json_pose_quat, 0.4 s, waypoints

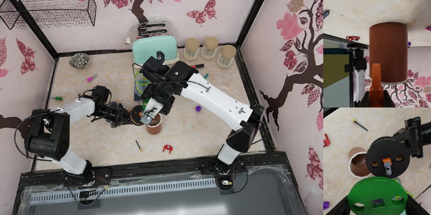R 213 -13 257, 9 36 -93, 51 79 35, 71. L 219 81 112, -22 -88 -42, 97 -24 0, 14. Camera -133 -28 915, 45 -3 -89, -8 -100 -1
{"right": {"position": [0.213, -0.013, 0.257], "rotation": [0.007, -0.267, -0.945, -0.189], "gripper": 0.071}, "left": {"position": [0.219, 0.081, 0.112], "rotation": [0.333, 0.663, 0.519, -0.424], "gripper": 0.014}}

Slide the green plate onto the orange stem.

{"right": {"position": [0.204, 0.004, 0.268], "rotation": [0.003, -0.251, -0.944, -0.214], "gripper": 0.030}, "left": {"rotation": [0.332, 0.662, 0.519, -0.426], "gripper": 0.000}}
